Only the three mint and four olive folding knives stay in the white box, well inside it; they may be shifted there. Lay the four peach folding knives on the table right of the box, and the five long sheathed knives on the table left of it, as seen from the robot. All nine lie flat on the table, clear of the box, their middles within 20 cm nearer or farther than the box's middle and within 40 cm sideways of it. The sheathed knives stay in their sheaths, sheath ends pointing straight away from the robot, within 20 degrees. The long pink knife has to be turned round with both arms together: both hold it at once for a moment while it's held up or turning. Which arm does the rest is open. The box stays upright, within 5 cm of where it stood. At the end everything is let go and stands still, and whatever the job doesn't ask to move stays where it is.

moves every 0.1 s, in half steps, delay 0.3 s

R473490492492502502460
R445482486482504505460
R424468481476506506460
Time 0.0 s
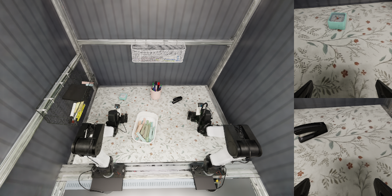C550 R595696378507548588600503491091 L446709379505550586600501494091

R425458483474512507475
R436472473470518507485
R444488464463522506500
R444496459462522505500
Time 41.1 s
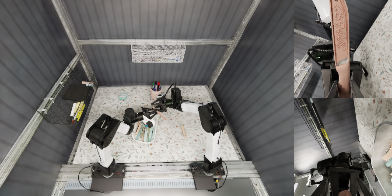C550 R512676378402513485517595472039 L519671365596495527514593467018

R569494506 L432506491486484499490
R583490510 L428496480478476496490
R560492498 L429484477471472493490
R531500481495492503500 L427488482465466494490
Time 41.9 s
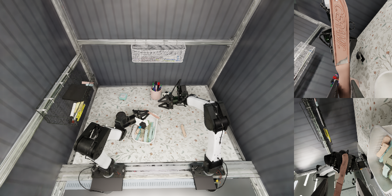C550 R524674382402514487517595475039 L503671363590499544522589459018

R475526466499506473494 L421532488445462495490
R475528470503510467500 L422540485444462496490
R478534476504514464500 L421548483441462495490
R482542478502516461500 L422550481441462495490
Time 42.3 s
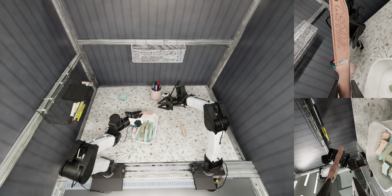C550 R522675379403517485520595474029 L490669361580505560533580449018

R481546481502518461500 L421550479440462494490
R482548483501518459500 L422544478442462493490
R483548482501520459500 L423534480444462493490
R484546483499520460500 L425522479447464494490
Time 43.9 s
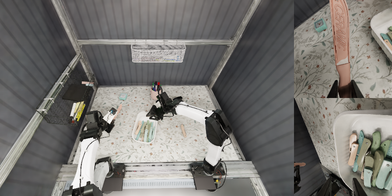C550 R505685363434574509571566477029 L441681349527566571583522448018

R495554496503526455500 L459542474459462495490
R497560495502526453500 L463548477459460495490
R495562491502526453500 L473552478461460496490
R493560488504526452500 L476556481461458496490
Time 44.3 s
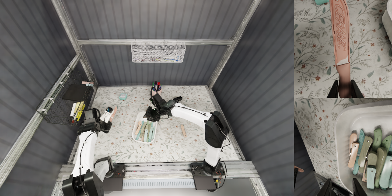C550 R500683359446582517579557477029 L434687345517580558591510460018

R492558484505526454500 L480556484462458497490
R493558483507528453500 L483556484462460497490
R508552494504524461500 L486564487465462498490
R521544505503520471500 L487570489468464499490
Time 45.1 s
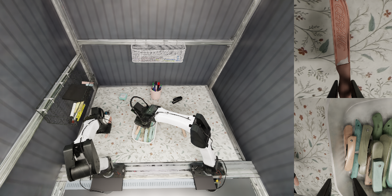C550 R490689351473593525589534470029 L428708339505597524600496494018

R516526512501508488500 L501538502
R512520510501506493500 L502528499501496502519
R507508505 L503518494498498501519
L503508494497498499516
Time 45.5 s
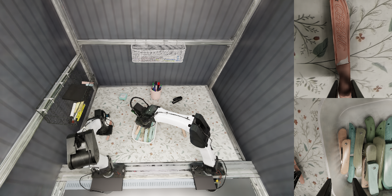C550 R492691352478594527589530467029 L427718338504598519600496501018

L506506490
L506508486
L506508486
L506488486
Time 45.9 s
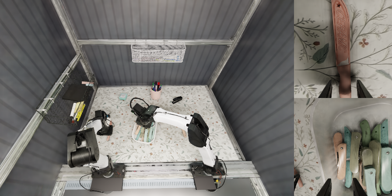C550 R494693353481594528589528465029 L427720340503598521600497501035

L507472487
L504458491
L500448500
L498450505
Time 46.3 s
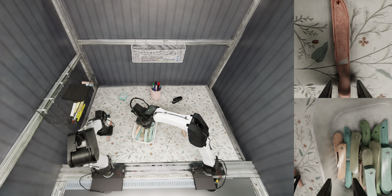C550 R494693353481594528589528465029 L428720338503598520600497502035

L500460500
L501466497
L501466497
L499464503
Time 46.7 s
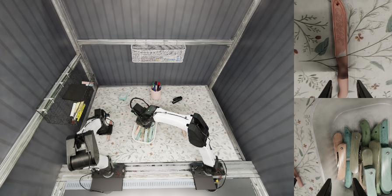C550 R494693353481594528589528465029 L428715338503598519600496502035

L500462504
R498496501 L498468505
R498496501 L499474503
L499478503
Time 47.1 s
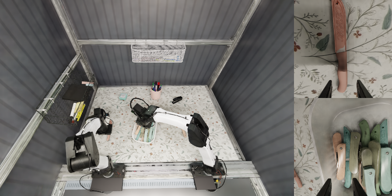C550 R494693353482594528589528465029 L428713337504598517600496502035

L500480504
L498480505
R497496499 L498480508505500502500
L499482507505500502500
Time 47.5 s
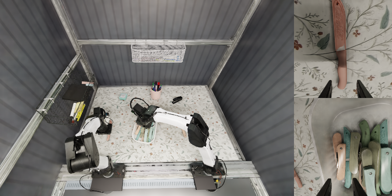C550 R494693353482594528589528465029 L428711337504599517600496502035

L500490504
hold
hold
hold
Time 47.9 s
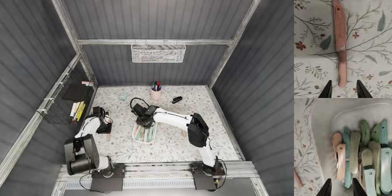C550 R494693353482594528589528465029 L428709338503598519600496502035

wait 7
R497522515498500496500
R495548530498498492500
R495554530498498492500
R499584523494498489500
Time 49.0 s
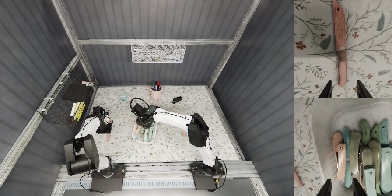C550 R494693353481594527589528465029 L428709338503598519600497502035

R499592512494498489500
R494588510495496491500
R497574506496496493500
R500572504495498491500
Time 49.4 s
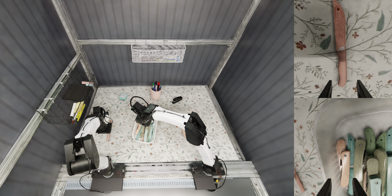C550 R492695358481594528589529464029 L428709338503598519600497502035

R503570505495498491500
R504572503495498491500
R505572504495498491500
R504566503495498491500
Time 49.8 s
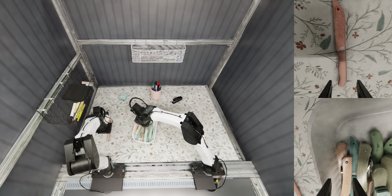C550 R490700359481594528589529465029 L428709338503598519600497502035

R504566503495498491500
R504566503495498491500
R504562503495498491500
R505554502496498493500
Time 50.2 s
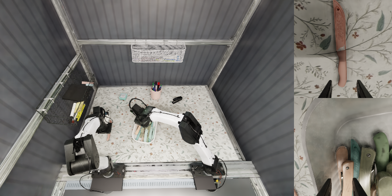C550 R490704360481594528589529465029 L428709338503598519600497502035

R504546500496498493500
R504542500496498493500
R506542499496498493500
R506542499496498493500
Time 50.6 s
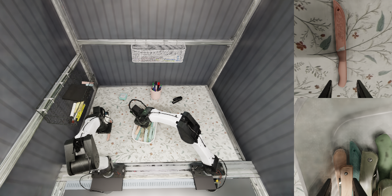C550 R489707361481594528589528465029 L428709338503598519600497502035

R507538496496498493500
R505524497
R504510498
R504504498
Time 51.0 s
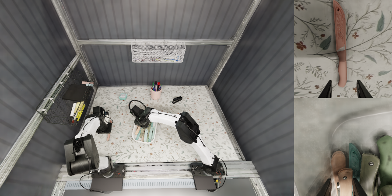C550 R489710361483595527590526465029 L428709338503598519600497502035

R504504498
R504504498
R504504498
R504504498
R504504498
R504504498
R504504498
R504504498
R504504498
R504504498
R504504498
R504504498
R504504498
R504502498
R504502498
R504502498
R504502498499500498471
R504502498499500498471
R504502498499500498478
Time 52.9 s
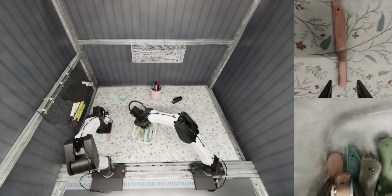C550 R489712361483595527590525466029 L428709338503598519600497502035

R504502498499500498478
R504502498499500498478
R498486501
R493470504
R496436505
R495402503
R505372504
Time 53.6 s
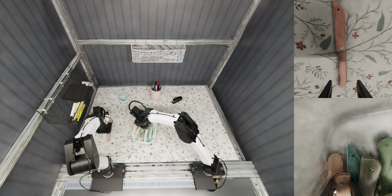C550 R490712361484595526591525465023 L428709338503598519600497502035

R516352505506496506490
R544368506506492503490
R563380507507490505490
R574398508507486505490
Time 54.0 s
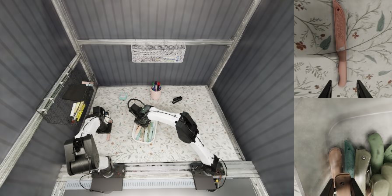C550 R491705360489597523592519465023 L428709338503598519600497502035

R550426505507488505490
R547444502507486505490
R548454504507484505490
R564454502507484505490
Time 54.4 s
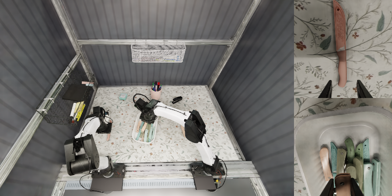C550 R503694361492597521593515467023 L428709338503598519600497502035

R539442513510488510490
R539440518514488513490
R542444514513484511490
R561454508511482508490
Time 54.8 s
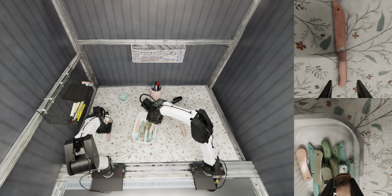C550 R515695359498598517596507472023 L428709338503598519600497502035

R539450513512486510490
R539450518512486510490
R542452516514484509490
R560458511510482506490
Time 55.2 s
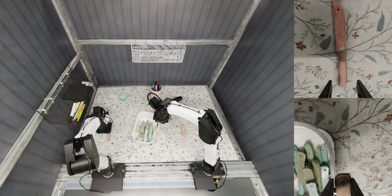C550 R527694359499599516597505476023 L428709338503598519600497502035

R543456513511486508490
R542454516514486509490
R547458511513484507490
R564462509512482505490
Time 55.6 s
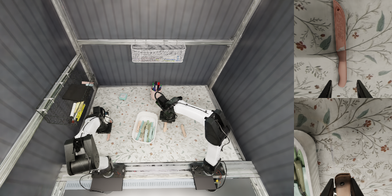C550 R537694360501599515598502481023 L428709338503598519600497502035

R542460516513486507490
R539476518514484504490
R538496516513482502490
R550510512512480501490
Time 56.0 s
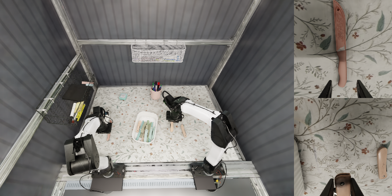C550 R549693360502599514599500485023 L428709338503598519600497502035

R538524520515484503490
R515534528519486506490
R495544532522486507490
R484522538522490507490
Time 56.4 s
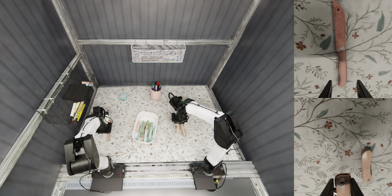C550 R558699358505599510600496491023 L428709338503598519600497502035

R480522540520492508490
R480526540519494506490
R484530534516496505490
R485528531516498505490
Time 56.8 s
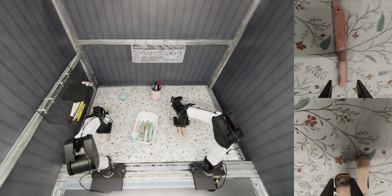C550 R561708357505599511600496496023 L428709338503598519600497502035

R484508534516498505514
R482496534517498507514
R485494531514498506512
R485490526514498504500
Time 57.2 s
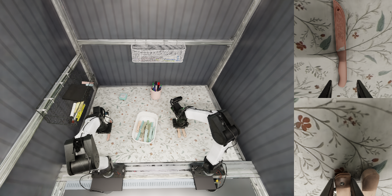C550 R561715358504599512600496498023 L428709338503598519600497502035

R485490526514498504500
R485490526514500504500
R485470526514500504500
R486450528514500504500
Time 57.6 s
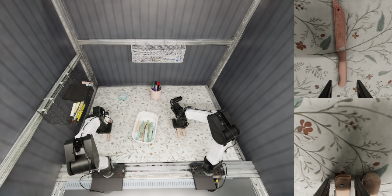C550 R561715358504599513600496498035 L428709338503598519600497502035

R457420525516504512490
R426388528521510518490
R400366529524514524494
R415388523521512523500
R417394515518516525500
R420412507514518522500
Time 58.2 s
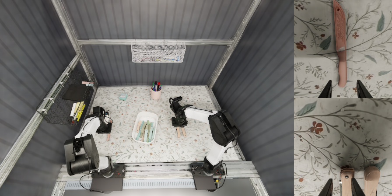C550 R557709359503599514600497497025 L428709338503598519600497502035

R407410509515518524500
R397412512517516527500
R397428512516518526500
R396444510513518525500
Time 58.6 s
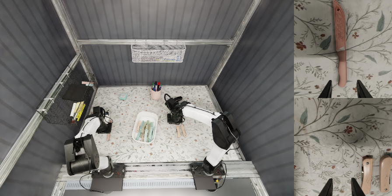C550 R546698360498598519600504492025 L428709338503598519600497502035

R394456509511516521500
R392466510511516521500
R391466513514516522500
R395466515516518521500
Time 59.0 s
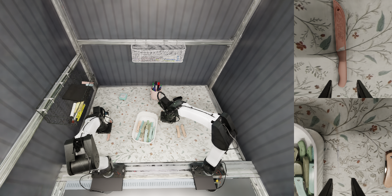C550 R533692359491597524598512488025 L428709338503598519600497502035

R390464518517518523500
R387464522518518525500
R391464522518516525500
R416464522518514520500
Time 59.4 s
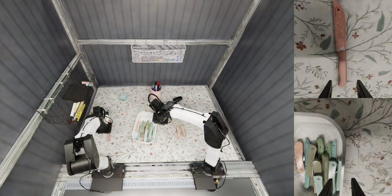C550 R519693357488596524597516483025 L428709338503598519600497502035

R427466521517512518500
R434468521517512518500
R434468521517510518500
R435470519515508519500
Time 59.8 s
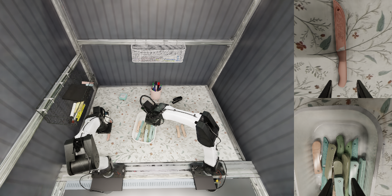C550 R508694357485595527596521479025 L428709338503598519600497502035

R440466519514508518500
R444464518514506518500
R447464519516506517500
R449464516516506517500
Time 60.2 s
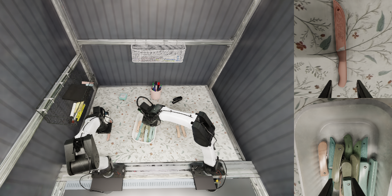C550 R503695357484595528595522477025 L428709338503598519600497502035

R448464517513506516500
R449464518513506516500
R456462519513504516500
R465462514512504514500
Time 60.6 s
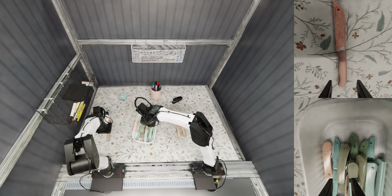C550 R500696357484594529594524476025 L428709338503598519600497502035

R469462514512504514500
R469462514512502514500
R467462515514502513500
R469462514514502513500
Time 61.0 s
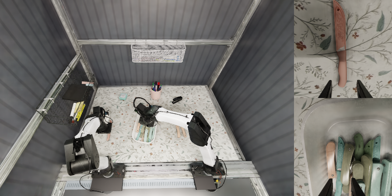C550 R498696357483594530594525475025 L428709338503598519600497502035

R471464513511502512500
R479470511507502510500
R489478508506502506500
R497490504
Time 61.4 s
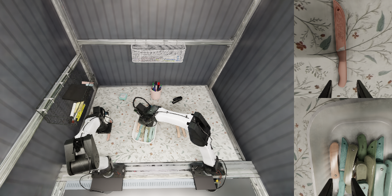C550 R496695358481593532593528475025 L428709338503598519600497502035

R502496499
R504496498
R503496496
R503498496
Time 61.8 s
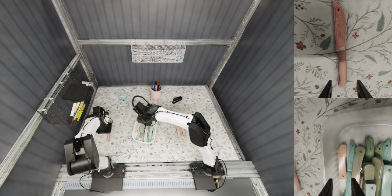C550 R494692359478591535592531475025 L428709338503598519600497502035

R503498496
R503498496
R503498496
R504498498
R504498498
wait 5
R497530506504502503500
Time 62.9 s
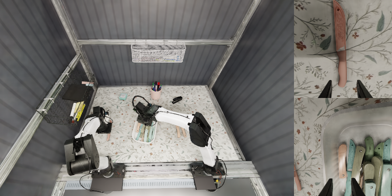C550 R494692359478591536592532475025 L428709338503598519600497502035

R491558514507506505500
R490558515508506507500
R481556528508506507500
R472554537506504506500
R473562539505504504500
R481570533
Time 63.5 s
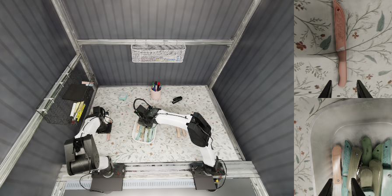C550 R495698359478590537591532475025 L428709338503598519600497502035

R484560529
R486548530
R488544529
R488542529
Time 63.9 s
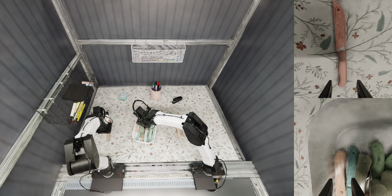C550 R492704361476589539590535475025 L428709338503598519600497502035

R487540527
R486536525
R486536525
R488536524
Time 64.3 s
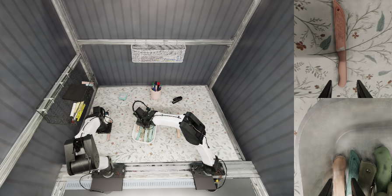C550 R491708363476589539590536475025 L428709338503598519600497502035

R492534523
R494530519
R495526516
R495526516
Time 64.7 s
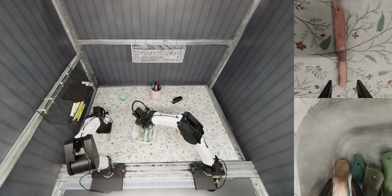C550 R489709364476588540590536474025 L428709338503598519600497502035

R497526515
R497526515
R499524512
R499516507
R499512503
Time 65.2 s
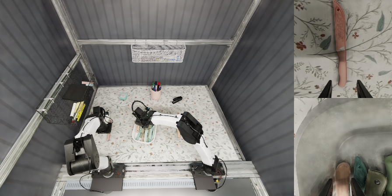C550 R489710365476588540590536474025 L428709338503598519600497502035

R500512500
R502512499
R504510498
R504510498
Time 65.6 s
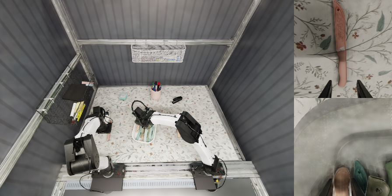C550 R489711366476588540590536474025 L428709338503598519600497502035

R504510498
R504510498
R504510498
R504512498
R503512496
R503512496
R503512496
R503512496
R503512496
R503512496
R503512496
R503512496
R503512496498498496492
R503512496498498496492
R504508495496500497495
R506508494
R506508494
